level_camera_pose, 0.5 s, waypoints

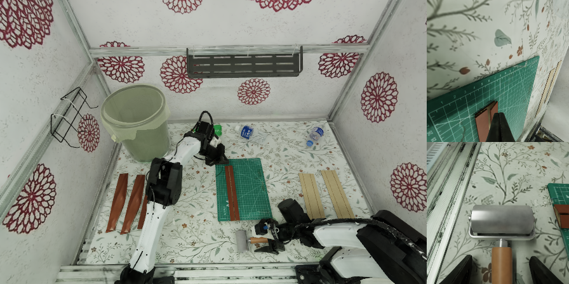R 143 860 243, -79 61 -5, -7 -1 100, 66. L 46 838 583, 70 72 3, 72 -70 3, 0. Camera 878, -1 77 64, 100 2 0
R536715311421561495493499600066 L512709396570572503572430503000

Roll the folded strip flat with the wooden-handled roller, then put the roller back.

R536715311421561494493500600026 L511710396570572504572430503000
